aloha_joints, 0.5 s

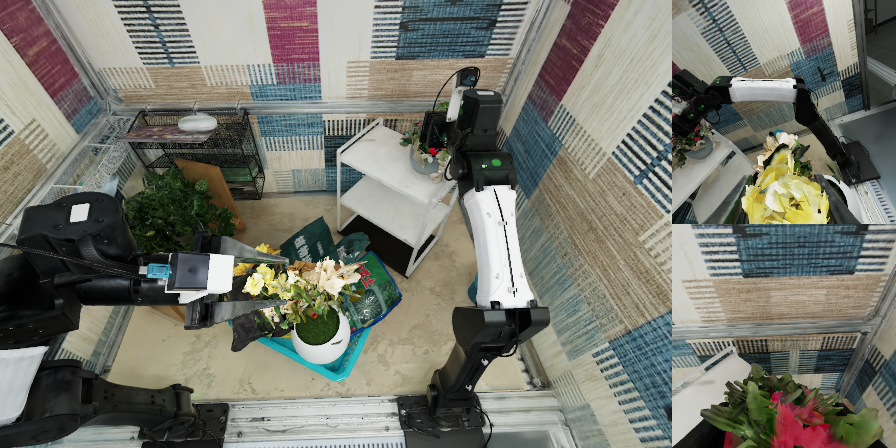R joints 0 100 127 -40 5 2, 500 -319 497, 97 -8 -24, -9 -100 -1, 74. L joints -67 75 124 -61 19 30, 73 10 565, 5 -98 -19, -91 4 -42, 45. Camera -105 -58 893, 62 -1 -78, -3 -100 -1
[-1.175, 1.303, 2.156, -1.056, 0.336, 0.529, 0.48, -0.004, 1.737, 2.220, -0.695, 0.086, 0.032, 0.79]

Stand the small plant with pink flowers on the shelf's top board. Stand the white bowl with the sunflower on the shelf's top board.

[-1.179, 1.305, 2.154, -1.063, 0.327, 0.531, 0.01, -0.004, 1.737, 2.219, -0.694, 0.086, 0.032, 1.00]
